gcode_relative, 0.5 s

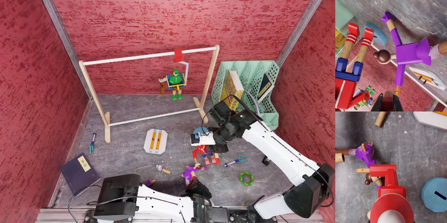R 239 -108 210, 7 33 -94, 99 10 10, 26. L 122 -58 134, 85 -14 -51, -26 74 -62, 12. Camera -119 73 890, 63 -1 -77, 0 -100 2

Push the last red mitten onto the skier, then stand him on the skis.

T1 G91 G1 X1.5 Y0.3 Z0.4 A-0.2 B0.1 C0.0 S0.0
T2 G91 G1 X8.2 Y-13.2 Z5.1 A7.2 B-4.6 C-3.5 S0.0
